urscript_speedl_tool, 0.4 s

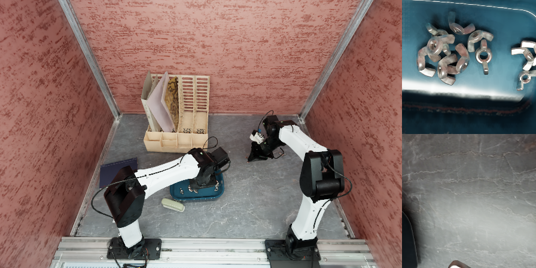R 238 791 490, -44 90 -1, 90 44 7, 6. L 9 780 361, 0 98 18, 99 -2 15, 31. Camera 896, 0 78 63, 100 0 0

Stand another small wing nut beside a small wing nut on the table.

speedl(in_tool([0.166, 0.198, -0.097, 0.64, 1.06, 1.22]), a=5) # right
rq_move(248) # right
speedl(in_tool([-0.004, 0.035, 0.066, 0.02, -0.01, 0.02]), a=5) # left
rq_move(168) # left
